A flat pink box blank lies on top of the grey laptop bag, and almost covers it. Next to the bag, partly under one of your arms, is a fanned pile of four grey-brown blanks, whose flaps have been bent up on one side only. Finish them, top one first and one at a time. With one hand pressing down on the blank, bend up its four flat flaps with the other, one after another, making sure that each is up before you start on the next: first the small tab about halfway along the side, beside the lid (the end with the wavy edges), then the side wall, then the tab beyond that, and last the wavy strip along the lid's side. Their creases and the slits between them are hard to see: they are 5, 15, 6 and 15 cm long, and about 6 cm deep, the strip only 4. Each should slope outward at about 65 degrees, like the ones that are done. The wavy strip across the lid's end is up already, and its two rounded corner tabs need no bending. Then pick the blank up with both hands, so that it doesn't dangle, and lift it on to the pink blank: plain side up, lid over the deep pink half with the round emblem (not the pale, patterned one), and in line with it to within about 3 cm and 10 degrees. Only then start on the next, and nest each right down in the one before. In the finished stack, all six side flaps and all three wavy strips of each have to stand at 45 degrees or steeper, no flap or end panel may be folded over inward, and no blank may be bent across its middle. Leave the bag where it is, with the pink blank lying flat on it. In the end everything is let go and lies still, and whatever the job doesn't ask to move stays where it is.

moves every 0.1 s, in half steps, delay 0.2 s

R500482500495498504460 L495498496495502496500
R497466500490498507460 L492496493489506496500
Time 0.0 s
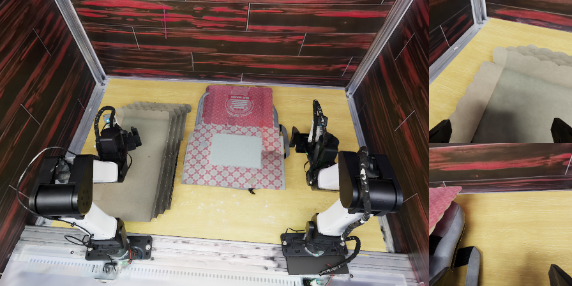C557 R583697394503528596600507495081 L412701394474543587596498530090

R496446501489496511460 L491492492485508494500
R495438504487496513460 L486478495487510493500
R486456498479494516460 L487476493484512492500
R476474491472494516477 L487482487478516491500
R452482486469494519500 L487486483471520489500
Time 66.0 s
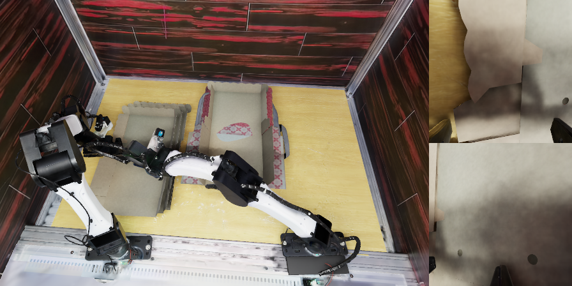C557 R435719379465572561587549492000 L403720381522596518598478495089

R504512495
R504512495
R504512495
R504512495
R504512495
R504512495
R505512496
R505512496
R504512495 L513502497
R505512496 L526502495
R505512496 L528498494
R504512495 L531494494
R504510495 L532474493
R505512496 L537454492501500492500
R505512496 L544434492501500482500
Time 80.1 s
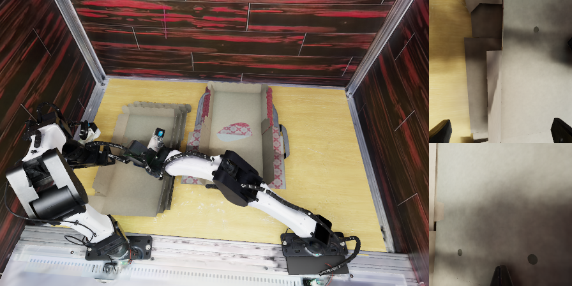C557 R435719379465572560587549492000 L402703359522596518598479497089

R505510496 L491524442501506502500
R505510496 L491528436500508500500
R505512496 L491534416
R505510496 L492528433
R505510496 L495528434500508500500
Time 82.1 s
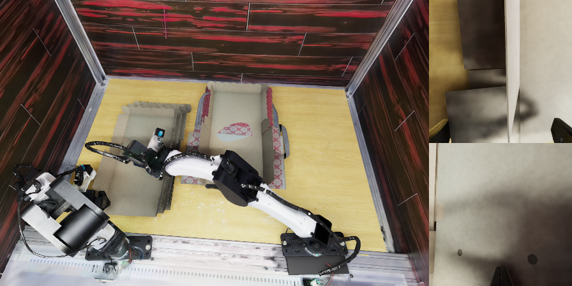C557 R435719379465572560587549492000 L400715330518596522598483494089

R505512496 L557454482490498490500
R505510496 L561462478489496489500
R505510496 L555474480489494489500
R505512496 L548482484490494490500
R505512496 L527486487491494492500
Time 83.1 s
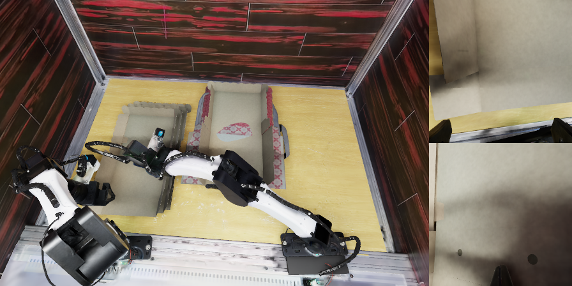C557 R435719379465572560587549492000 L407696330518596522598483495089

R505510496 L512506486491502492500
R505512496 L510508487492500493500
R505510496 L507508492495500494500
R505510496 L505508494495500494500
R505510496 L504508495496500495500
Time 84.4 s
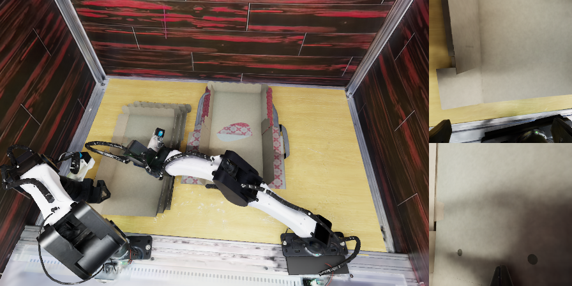C557 R435719379465572560587549492000 L408695329521596519598479495089

R505512496
R505512496
R505510496 L481524502
R505512496 L464548502
R505512496 L451564505
R505512496 L441568512502504503500
R505510496 L438562517504506509500
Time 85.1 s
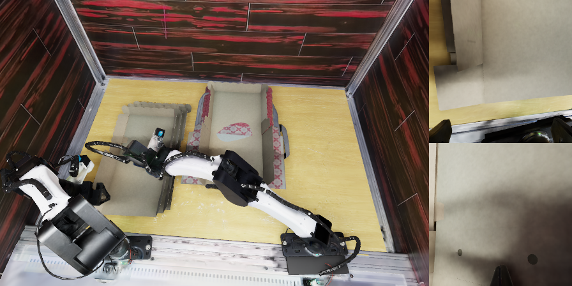C557 R435719379465572560587549492000 L406701327524595517597476498089

R505510496 L439556516506506511500
R505510496 L447548513506506511500
R505512496 L460530510504504509500
R505510496 L476528508504504509500
R505510496 L488528507502504509500
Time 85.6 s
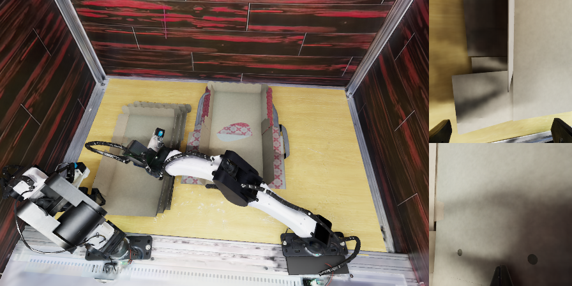C557 R435719379465572560587549492000 L397712329524595519597477496089

R505512496 L495530504
R505512496 L495526504
R505512496 L492520503
R505512496 L492520503
R505510496 L494522505
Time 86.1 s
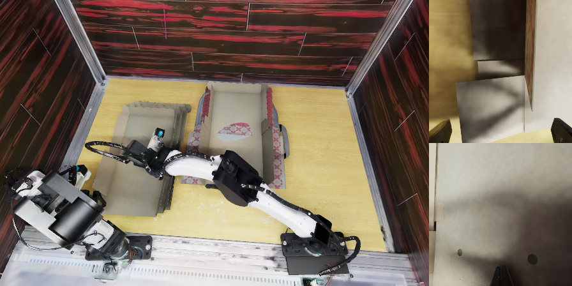C557 R435719379465572560587549492000 L398716328522595520597478496089

R505510496 L497524502
R505510496 L497520502
R505512496 L495514504
R505510496 L494508505
R505510496 L495506504
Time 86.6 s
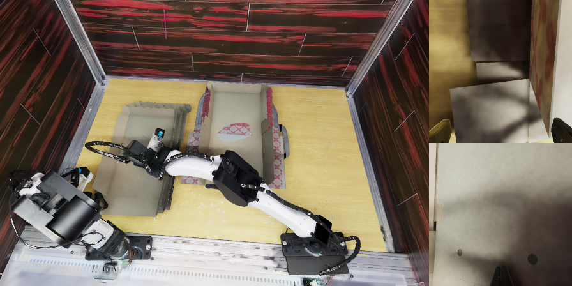C557 R435719379465572560587549492000 L398719328522595520598479495089

R505510496 L496506501
R505512496 L496506501
R505512496 L497506500
R505510496 L497504500
R505510496
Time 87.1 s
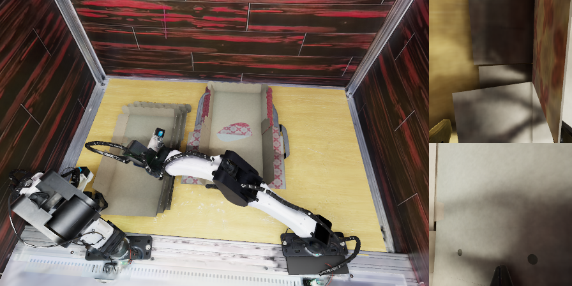C557 R435719379465572560587549492000 L397719329521596520598479495089

R505512496
R505510496
R505512496
R505512496
R505512496
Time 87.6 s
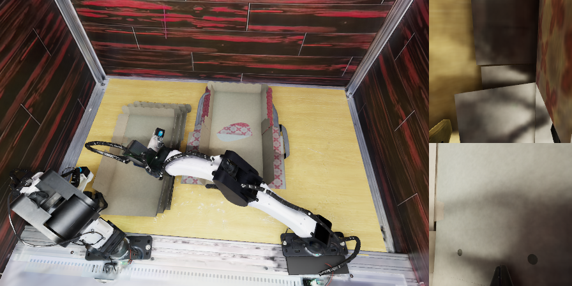C557 R435719379465572560587549492000 L397720329521596519598480495089

R505510496 L517500499
R505510496 L532500499
R505512496 L533494497
R505512496 L530490497
R505510496 L520462497
R505510496 L517436499
R505512496 L526424498
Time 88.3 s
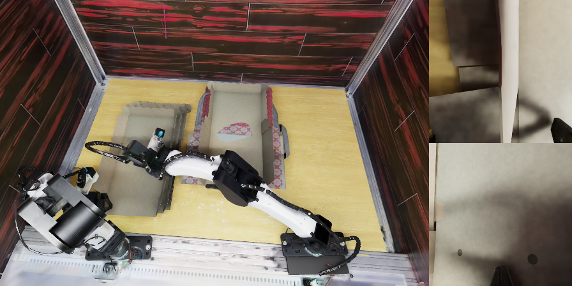C557 R435719379465572560587549492000 L402718329520596519598481495089

R505512496 L533422497
R505510496 L545434493498498494500
R505510496 L550444492500498493500
R505512496 L547456492500496493500
R505512496 L542464493500496493500
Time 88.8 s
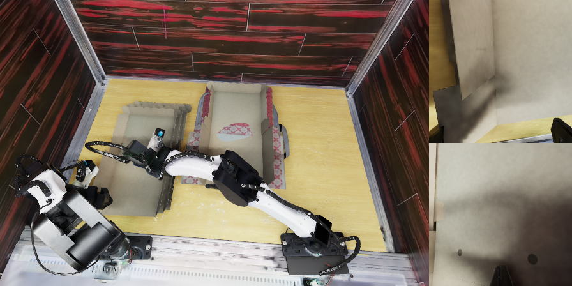C557 R435719379465572560587549492000 L406707329519596519598482493089

R505512496 L523466497501496494500
R505510496 L505464504502496496500
R505512496 L488446507
R505510496 L479432509
R505510496 L484444505
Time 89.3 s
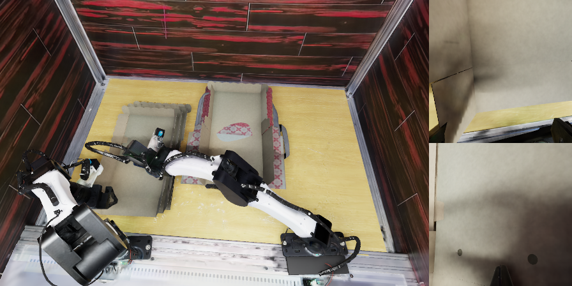C557 R435719379465572560587549492000 L410702328521596517598480494089

R505510496 L496466501
R505512496 L508486497
R505512496 L506488498
R505510496 L504488502
R505510496 L502488503
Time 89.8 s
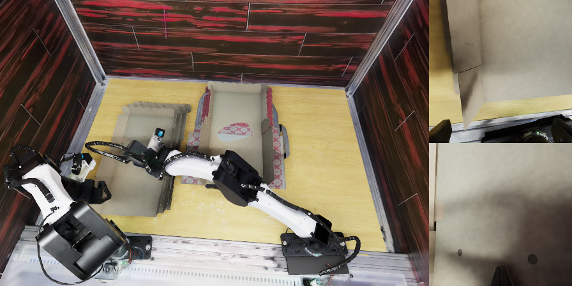C557 R435719379465572560587549492000 L408697328520596517598480496089

R505512496 L501490504
R505512496 L499490506
R505510496 L498494504
R505510496 L500496503
R505512496
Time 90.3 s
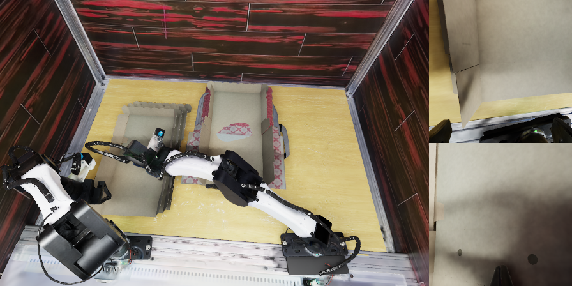C557 R435719379465572560587549492000 L408696328522596518598479495089

R505512496
R505512496
R505512496
R505512496
R505510496
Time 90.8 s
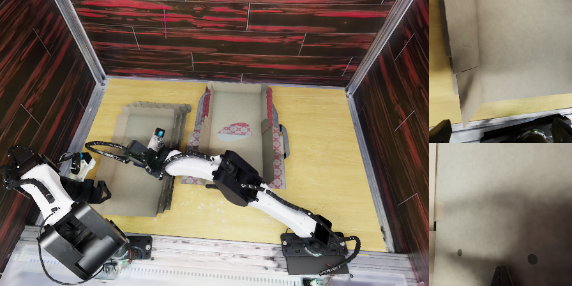C557 R435719379465572560587549492000 L408695328521596519598479495089

R505512496 L483512523
R505512496 L467524546
R505510496 L453532561
R505510496 L461530580
R505510496 L470522593505498506500
R505510496 L483516596505496506500
R505512496 L487518598504494505500
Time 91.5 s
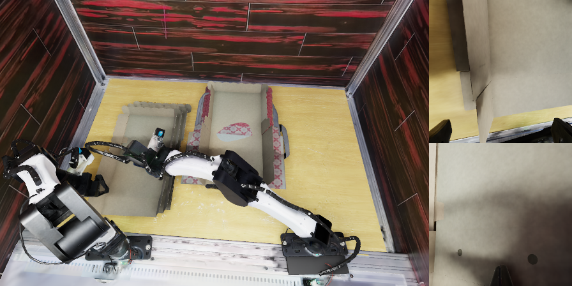C557 R435719379465572560587549492000 L404700340523596517597478492089

R505512496 L491520597502492503500
R505510496 L493520596502492503500
R505510496 L494520598502490503500
R505512496 L495518599502490503500
R505512496 L496518596501492502500
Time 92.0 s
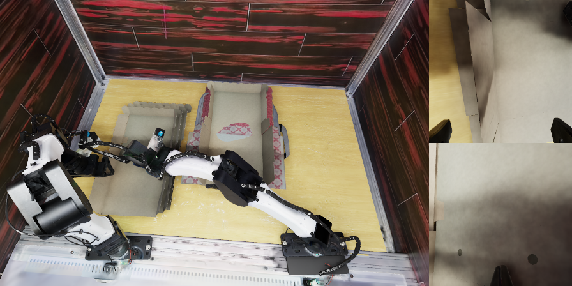C557 R435719379465572560587549492000 L404703355523596517597478492089

R505512496 L496520596501492502500
R505510496 L497522595501492502500
R505512496 L499524594500494503500
R505512496 L502526594500494503500
R505512496 L502528594500494503500
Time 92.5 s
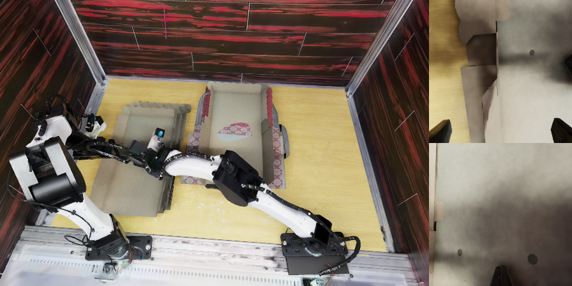C557 R435719379465572560587549492000 L404706375523596518597478493089

R505510496 L500530588500494503500
R505512496 L501534587500494503500
R505512496 L502538579498494504500
R505512496 L503538570
R505510496 L503538560
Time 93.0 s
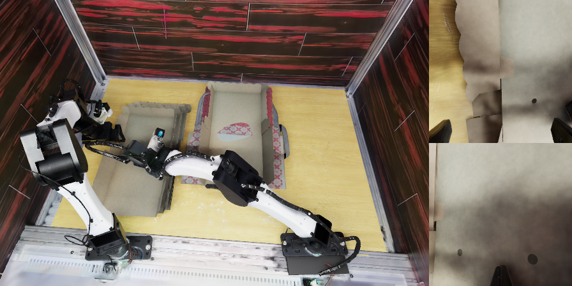C557 R435719379465572560587549492000 L405709391523595519597478493089

R505510496 L500530540
R505510496 L500536523
R505510496 L502540509
R505510496 L502544506
R505510496 L503550500495498504500
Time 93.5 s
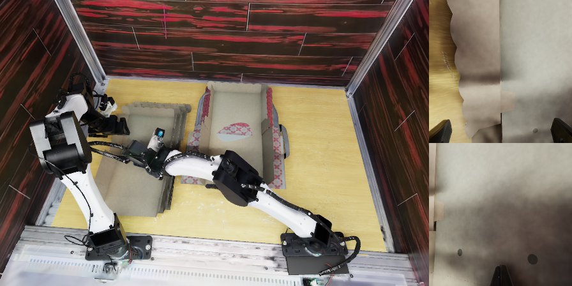C557 R435719379465572560587549492000 L406711398523595520597478494089

R505512496 L503550498494498502500
R505510496 L502550496495498504500
R505510496 L503548498495498504500
R505512496 L505550496495498504500
R505512496 L504546499495498504500
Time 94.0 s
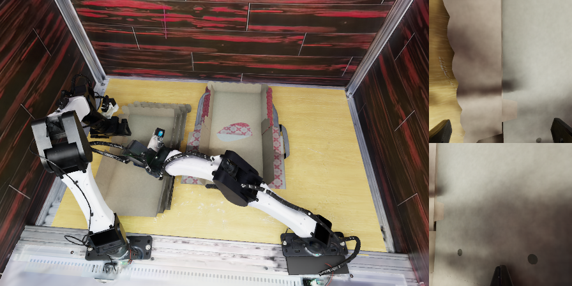C557 R435719379465572560587549492000 L407715399523595520597478494089

R505512496 L503542498495498504500
R505510496 L502536496494498505500
R505510496 L502532496494498505500
R505512496 L501532494492498503500
R505512496 L499532496492498503500
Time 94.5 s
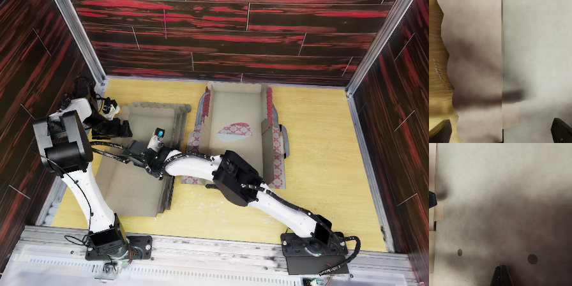C557 R435719379465572560587549492000 L407717399523595521597478494089

R505512496 L498528494494498502500
R505510496 L499518496
R505512496 L499506498
R505510496 L499506498
R505510496 L499506498
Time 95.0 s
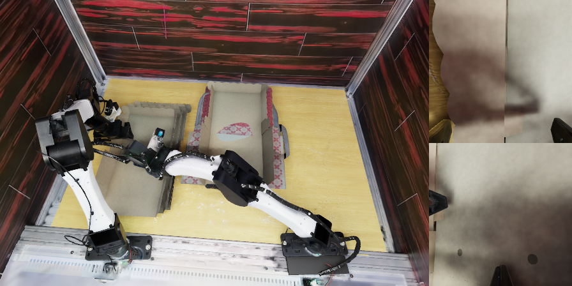C557 R435719379465572560587549492000 L407720399522596518598478496089

R505512496 L500506497
R505512496 L499506498
R505512496 L500506497
R505512496 L500506497
R505512496 L500506497
R505512496 L500506497
R505510496 L500506497
R505512496 L513506500
R505512496 L526506501
R505512496 L533502500
R505512496 L537498499
R505510496 L539486498
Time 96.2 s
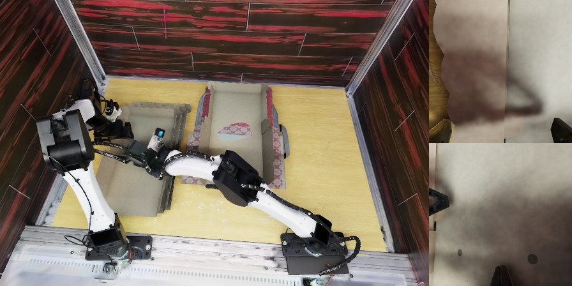C557 R435719379465572560587549492000 L408720399519597518598482497089

R505512496 L535474496500502493500
R505512496 L536460495500502480500
R505510496 L544448494500502470500
R505512496 L548432496500504457500
R505510496 L555420496500504444500
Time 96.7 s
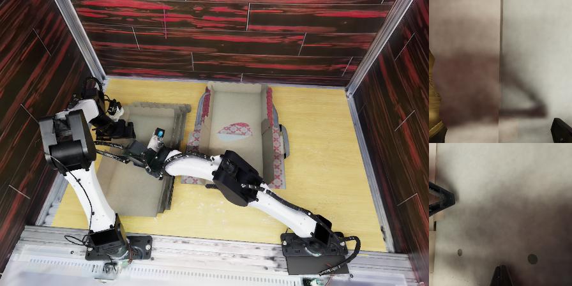C557 R435719379465572560587549492000 L409719399518597518598482498089

R505510496 L552424496500504437500
R505510496 L545434493500506437500
R505510496 L535456493500506450500
R505512496 L524472492499504466500
R505510496 L507462492501504494500
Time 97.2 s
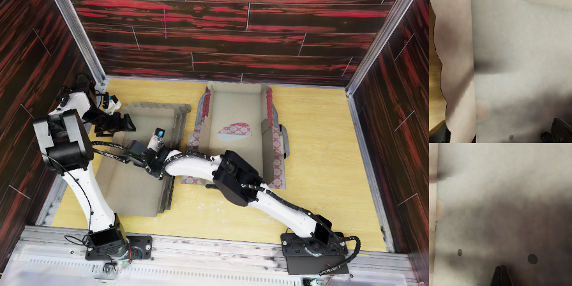C557 R435719379465572560587549492000 L414710400543589517590457498089

R505512496 L493444498504504515500
R505512496 L491446502505504516500
R505510496 L491448504507502512500
R505512496 L497452502508502507500
R505512496 L497456502508500504500
